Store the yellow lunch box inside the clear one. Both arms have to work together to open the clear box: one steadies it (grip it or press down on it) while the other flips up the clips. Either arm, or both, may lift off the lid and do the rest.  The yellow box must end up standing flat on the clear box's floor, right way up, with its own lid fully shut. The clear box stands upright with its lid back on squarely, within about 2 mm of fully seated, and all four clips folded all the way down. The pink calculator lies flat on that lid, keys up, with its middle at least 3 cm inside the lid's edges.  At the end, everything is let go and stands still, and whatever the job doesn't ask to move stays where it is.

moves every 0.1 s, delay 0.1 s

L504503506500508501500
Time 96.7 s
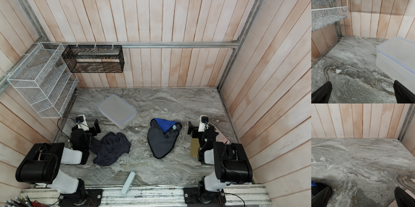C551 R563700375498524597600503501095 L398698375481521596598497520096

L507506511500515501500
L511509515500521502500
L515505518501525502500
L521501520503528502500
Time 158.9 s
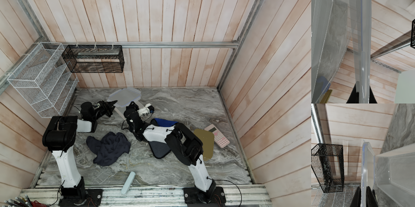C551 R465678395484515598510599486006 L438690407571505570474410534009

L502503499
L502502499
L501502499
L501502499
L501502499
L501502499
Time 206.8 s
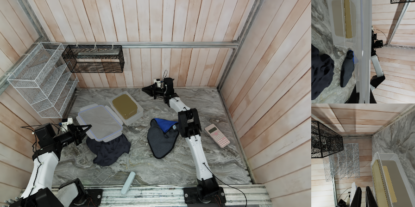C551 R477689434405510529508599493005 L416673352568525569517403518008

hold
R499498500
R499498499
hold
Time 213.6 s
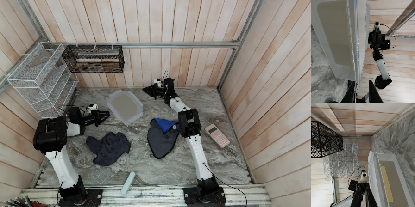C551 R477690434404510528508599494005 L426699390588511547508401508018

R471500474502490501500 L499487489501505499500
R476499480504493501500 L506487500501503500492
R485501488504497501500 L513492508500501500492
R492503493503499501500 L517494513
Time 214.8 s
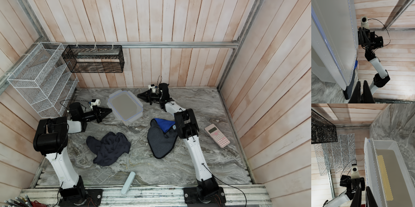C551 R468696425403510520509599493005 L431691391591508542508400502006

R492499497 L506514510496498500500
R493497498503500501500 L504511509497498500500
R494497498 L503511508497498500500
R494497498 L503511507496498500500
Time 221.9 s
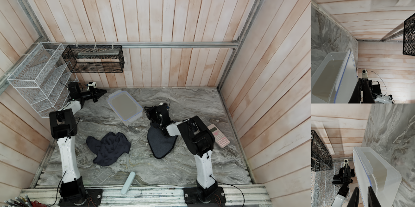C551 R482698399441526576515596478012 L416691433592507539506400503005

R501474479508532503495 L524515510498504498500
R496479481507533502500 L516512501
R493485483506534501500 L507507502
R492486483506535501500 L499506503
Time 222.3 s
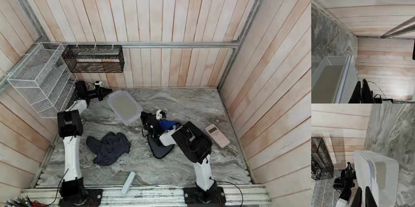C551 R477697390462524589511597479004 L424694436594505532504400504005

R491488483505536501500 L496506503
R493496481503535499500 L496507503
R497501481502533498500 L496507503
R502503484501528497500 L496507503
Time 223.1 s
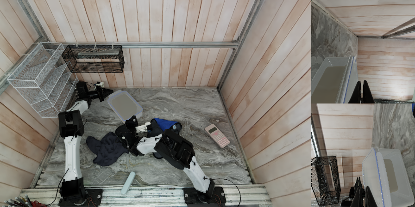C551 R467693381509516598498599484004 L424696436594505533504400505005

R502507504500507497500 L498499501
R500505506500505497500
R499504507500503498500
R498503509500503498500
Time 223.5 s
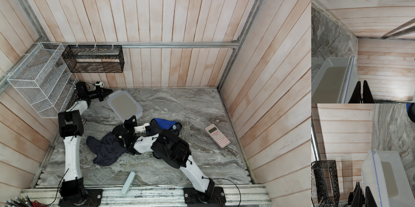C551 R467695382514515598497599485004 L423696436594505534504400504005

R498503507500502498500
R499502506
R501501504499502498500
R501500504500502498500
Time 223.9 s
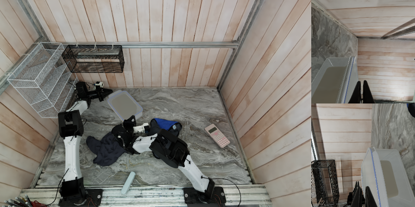C551 R466696383514515598497599485004 L423696436594505534504400504005

R501500503
R501500503500502498500
R502500503500502498500
R502500502
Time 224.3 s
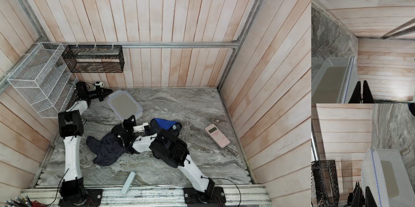C551 R465696384515515598497599486004 L423696436594505534504400504005

R502501501
R501502500
hold
hold
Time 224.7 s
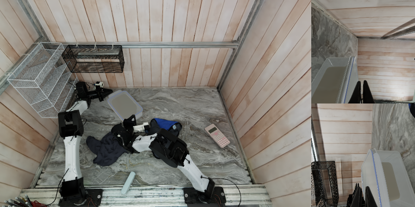C551 R466696384516515598498599485004 L423696436594505534504400504005

hold
hold
hold
R499499499500500500540 L501500499501500500540
R500499500500500500540 L500500499501500500540
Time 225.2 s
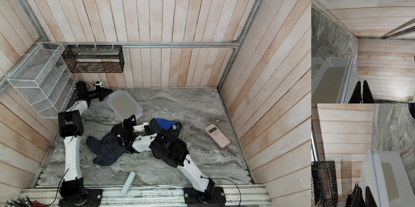C551 R466696384516515598498599485013 L423696437594505534504400504014

R500500499500500500540 L500500499501500500540
R500500499500500500539 L500501499500500500534
R500500499500499500529 L500501499499500500524
R499501499499499500510 L501502499499500500508
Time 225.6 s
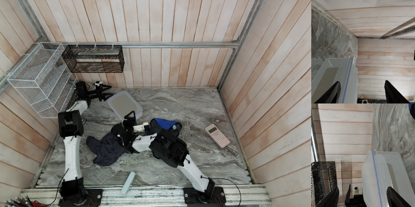C551 R466695384517514597498599486076 L423695437594505534504400503073

L501502499
hold
hold
R499502509498496502500 L511499495500504500500
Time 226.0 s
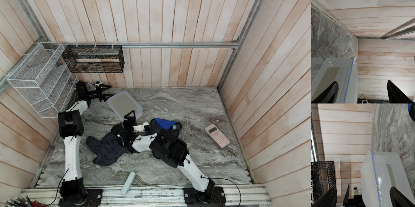C551 R466696384517515597500599485081 L423696437594505534504400504076

R500505518497493503500 L521497490500508499500
R496508522495489505500 L522497489501509499505
R493509523494486505500 L525495487501511499505
R491506515496488504515 L520493489502509499518
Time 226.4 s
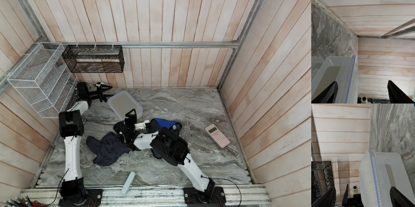C551 R467698388513518597499598482081 L425697436595505532504400505079

R488503507497490504515 L516493490501508499516
R491497495501497503508 L505494495501504499509
R496493488503502501500 L494495500501500500500
R499491485505506500500 L485495504501496501500
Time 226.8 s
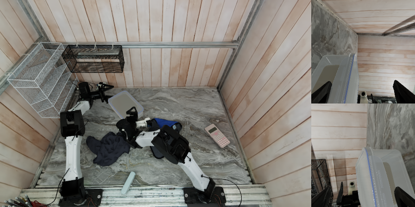C551 R466699391506522597499598478095 L428697435595505529504400505095

R500490483505507500500 L483496506501495501500
R502490485505507500500 L482495507502494501500
R505490487505508500500 L483494507503494501500
R507490489505509500500 L486493507503495501500
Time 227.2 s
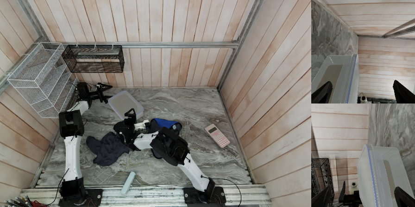C551 R465698387510519598500598481095 L425697436594506532504400506096

R507490489505509500500 L489494506503496501500
R506491488505508500500 L490494505502496501500
R506491488505508500500 L490493505502496501500
R506491488505508500500 L489494505502496501500
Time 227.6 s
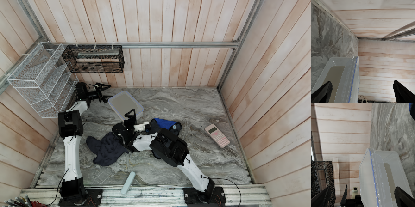C551 R467697385516516597500599484095 L422698437593506535504400506096

R504492490504506500500 L491493505502497501500
R503494493503505501500 L493493504502498501500
R502495495502503501500 L494493503503498501500
R501496496502502501500 L495492503504498501500
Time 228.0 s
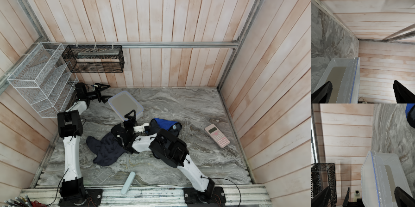C551 R468696383521514597500599486095 L421698437593507537504400508096

R500496496 L495491503504498501500
R501496496 L495491503504499501500
R500496496 L496492502503499501500
R500497497 L496492502503499501500
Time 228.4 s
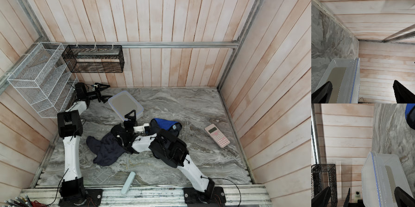C551 R468695383522513597500599487095 L421698437592507538504400507096

R500498498 L498492502503500501500
L500492501
L501493501
L501498499
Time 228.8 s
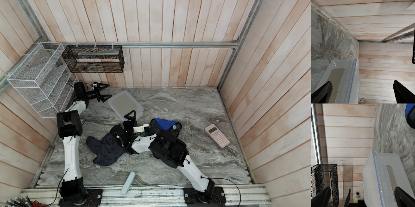C551 R468695382522512597499599488095 L420696438592506539505400504096

hold
hold
hold
hold
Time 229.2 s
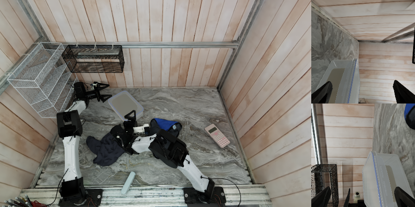C551 R468695382522512597499599488095 L420696438592506539505400504096

L501498499
L501498499
L501498500
hold
L501498500
R513492497499497497500 L495488490500499501500
R525486494499494493500 L490478481499498503500
R535477492498491491500 L485467473498497505500
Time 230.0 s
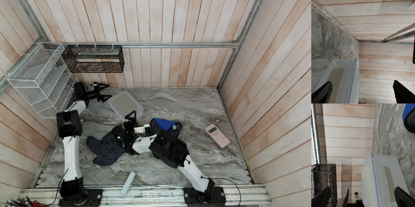C551 R470696381522513597503599486095 L420696437592507538505400506096

R525472498500491495500 L484466479501497505500
R525471501501490495500 L486474475500496507500
R528477501500489493500 L491490470496496507500
R534481497499487490500 L493501465491496508500
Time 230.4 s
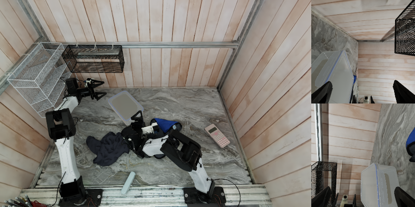C551 R481689377515513598513598485095 L415682430590511541511401503096

R523482500500490493500 L495504474492496506500
R521483500500489493500 L497503469492496509500
R522489498500487491500 L500505462491496511500
R529495496498487488500 L501506458490496512500
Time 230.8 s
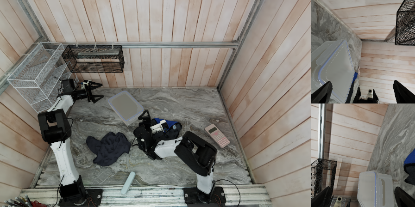C551 R491685375507514599525596485095 L414680421588520543518402509096

R531495498499486488500 L502503455490495514500
R528495498499485488500 L502504453490495515500
R525499497499485487500 L501506455490495515500
R526500496499484486500 L500509469492497511500
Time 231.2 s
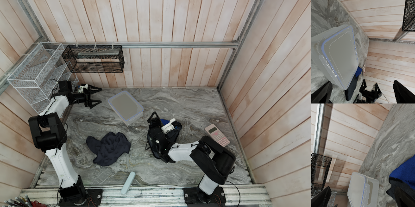C551 R504685373499517599539591485095 L415677407583534545530406516096

R528500496499482485500 L499512484493498507500
R523500496499484487500 L499516493494499503500
R523501495499483486500 L499517495494499501500
R524505494497482484500 L500515496495499501500
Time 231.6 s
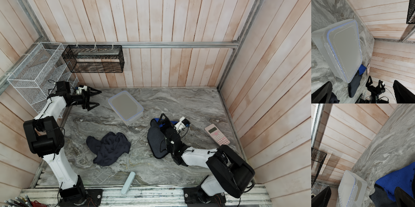C551 R516685371491519598553584488095 L415676402579541545536409519096

R521508493497483485500 L500514496495499500500
R524508493496483484500 L500512497496499500500
R523510492496481482500 L501507499
R519511492496482484500 L501504500
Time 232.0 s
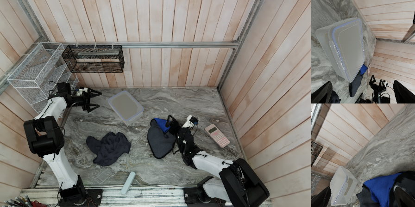C551 R527686369483523596566575493095 L415679401579543545537410522096

R522512491495482484500
R522513489494479483500
R519512489495481485500
R521511489495480485500
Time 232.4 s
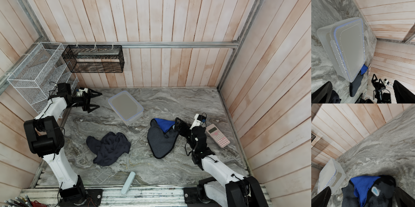C551 R540687368478530593577563498095 L415679401579543545537410522096

R520511488494478484500
R518507490495480486500
R520501492497480487500
R520500492497478486500
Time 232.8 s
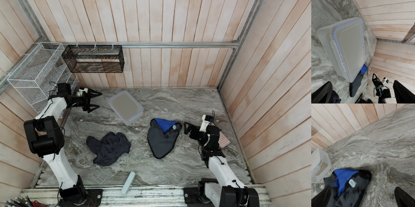C551 R551692365474541587586550503095 L415679401578543545537410523096

R519501493497480488500
R523503492497480488500
R524504490497478487500
R520501492498481489500
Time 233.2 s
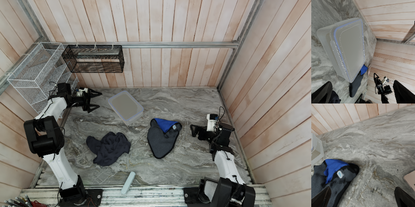C551 R562694363469549581592538513095 L415679401578543545536410523096

R523502491499481488500
R524505490499480488500
R520505492499483491500
R523507491500483491500
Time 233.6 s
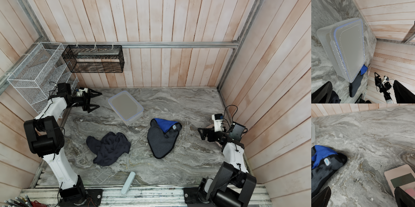C551 R573696361466557575594525523095 L415679401578543545536410523096

R523509490500482490500
R517506493500485493500
R518508493500487493500
R514508494500488494500
